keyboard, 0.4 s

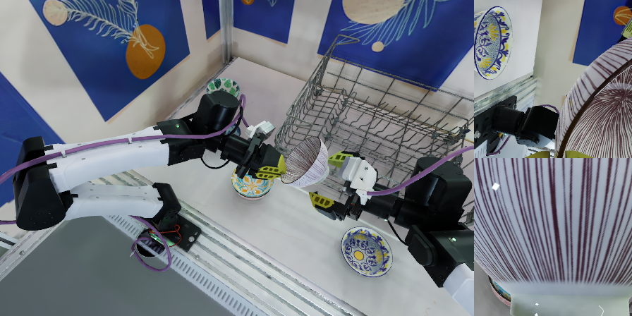R 173 460 271, -76 28 59, 49 -34 80, 74. L 94 476 299, 90 28 -33, 30 -95 0, 4. Camera 707, -1 82 58, 100 1 0

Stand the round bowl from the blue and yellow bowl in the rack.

L> x4
